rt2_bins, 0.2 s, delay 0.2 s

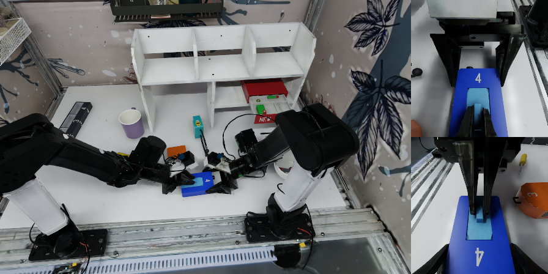R 166 -105 25, -6 88 -48, 100 7 0, 70. L 163 -47 44, 5 -80 -59, -100 -7 1, 8. Camera -227 -69 712, 65 -5 -76, -8 -100 -1

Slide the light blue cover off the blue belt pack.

0 128 128 128 128 128 128 181 128 135 128 128 128 128 255
